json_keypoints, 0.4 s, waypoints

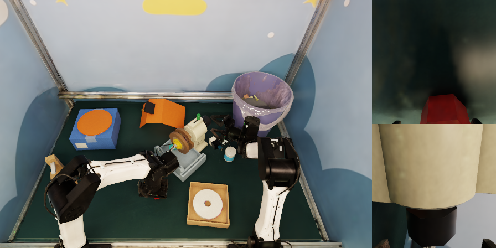R 506 -187 122, 61 78 -16, 11 11 99, 77. L 210 67 21, -3 3 -100, -9 -100 -3, 57. Camera -133 -43 882, 64 -2 -76, 0 -100 2
{"right": {"points": [432.8, -280.6, 140.6, 500.2, -192.4, 74.2, 510.9, -181.6, 169.7]}, "left": {"points": [213.3, 62.9, 141.2, 206.8, 28.7, 20.1, 213.7, 105.1, 22.5]}}

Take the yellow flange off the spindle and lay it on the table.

{"right": {"points": [432.7, -280.6, 140.9, 500.0, -192.4, 74.5, 510.8, -181.6, 169.8]}, "left": {"points": [215.3, 61.8, 186.2, 219.5, 17.2, 68.1, 228.5, 95.4, 65.2]}}
